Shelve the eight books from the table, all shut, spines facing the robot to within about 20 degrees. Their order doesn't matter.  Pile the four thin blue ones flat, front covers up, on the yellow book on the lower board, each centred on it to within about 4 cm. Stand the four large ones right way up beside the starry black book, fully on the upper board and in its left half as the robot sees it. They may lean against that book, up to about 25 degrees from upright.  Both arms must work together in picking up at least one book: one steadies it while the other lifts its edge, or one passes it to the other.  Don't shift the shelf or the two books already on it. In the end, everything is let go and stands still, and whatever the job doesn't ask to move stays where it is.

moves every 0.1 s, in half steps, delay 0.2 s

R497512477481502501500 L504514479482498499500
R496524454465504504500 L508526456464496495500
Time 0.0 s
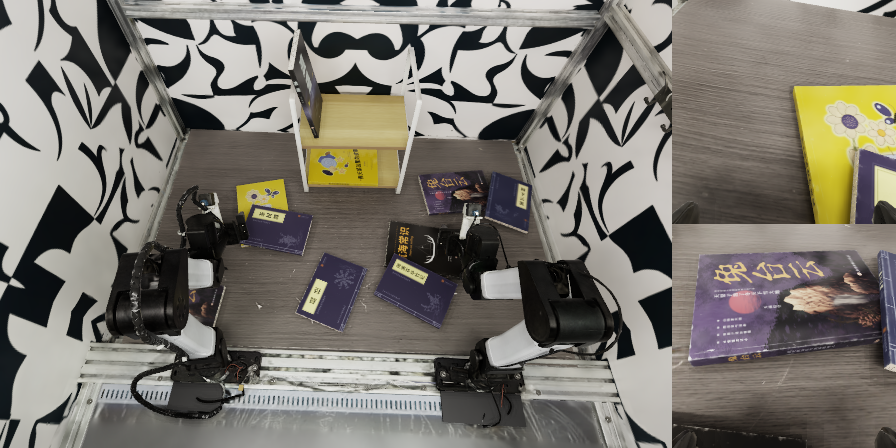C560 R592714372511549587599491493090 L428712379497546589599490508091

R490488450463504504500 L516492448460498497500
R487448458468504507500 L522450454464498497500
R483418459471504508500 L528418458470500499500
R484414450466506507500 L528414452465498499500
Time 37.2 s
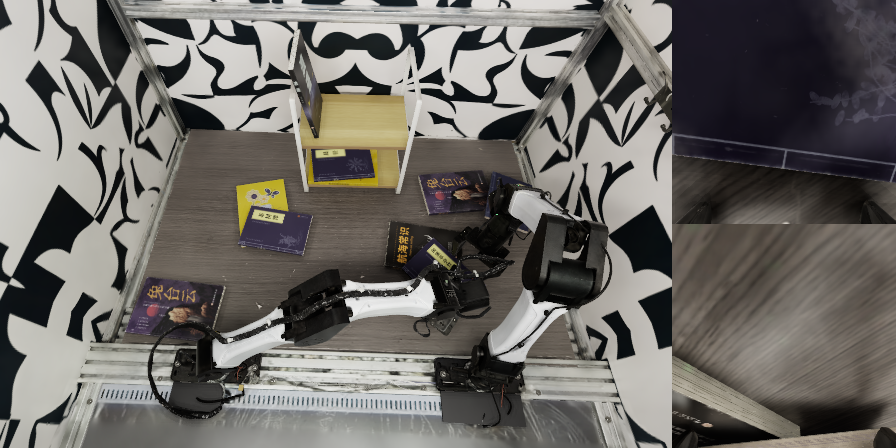C560 R594721344480596480568499426089 L564724317517596523579501438078

R473502476497502503500 L490540502502502504500
R468500470495502504500 L489538505502500506500
R465500462491500506500 L490536508503500503500
R467500462487498505500 L494534517505498502500
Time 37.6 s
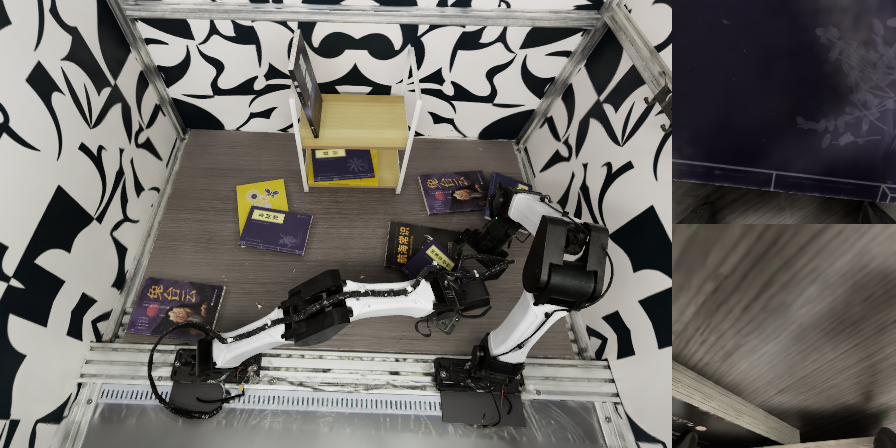C560 R593721343479596482567500426089 L566724317520595524579499438078

R466498458484500509500 L501532523508496499500
R467498455480500510500 L504530526510496498500
R466498453480500510500 L508528529510496498500
R467498451479500511500 L510526535511494495500
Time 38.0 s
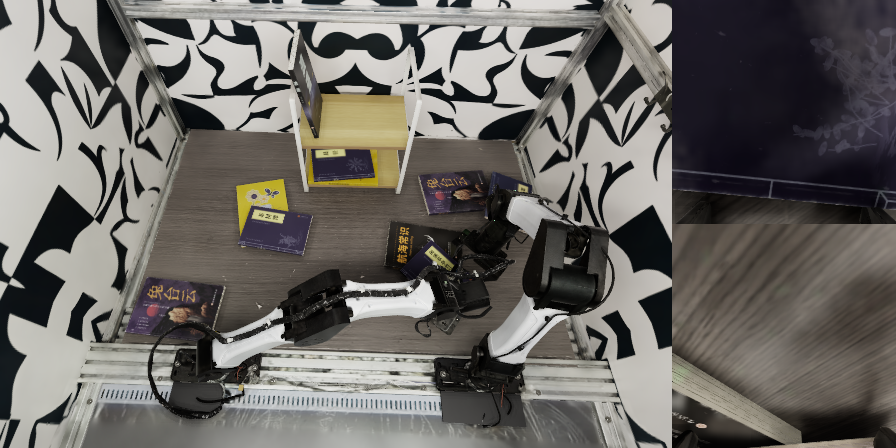C560 R593721343481597483568501427089 L566724317521595524579499438078

R466500449476500510500 L514526540513494495500
R465500447476500510500 L516524545512492493500
R467500446474500511500 L520522550514492492500
R467502445474500511500 L520522550514490492500
R467502445474500511500 L520522550514490492500
R467502445474500511500 L520522550513490490500
R467500445474500511500 L520522550515490490500
R467502445474500511500 L520522550515490490500
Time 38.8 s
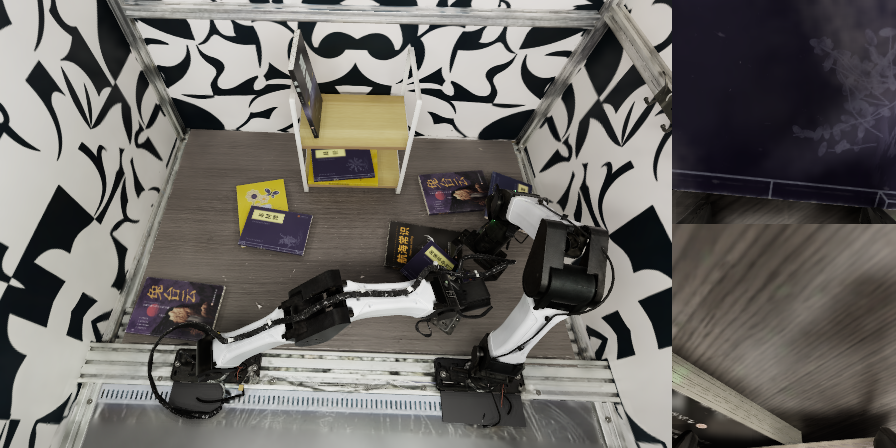C560 R593721343481597483568501427089 L566724317520595524579499438078

R467502445474500511500 L520522550515490490500
R467502445474500511500 L520522550515490490500
R467502445474500511500 L520522550515490490500
R467500445474500511500 L520522550515490490500
R467502445474500511500 L531488554514490486500
R467502445474500511500 L542452561513490484500
R467502445474500511500 L568420561508490467500
R467502445474502511500 L594390561506490446500
R467500445474502511500 L594390566498496427500
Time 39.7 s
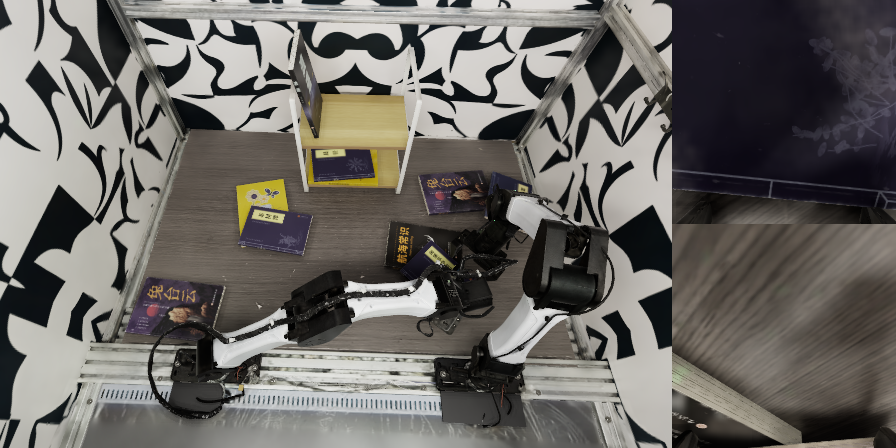C560 R593721343481597484568501427089 L566723317518596523578501438078

R467500445474504511500 L590392571494500416500
R467500445472504511500 L583382576499520403500
R467500445472504511500 L581364577508538393500
R467500445472504511500 L569368569516546392509
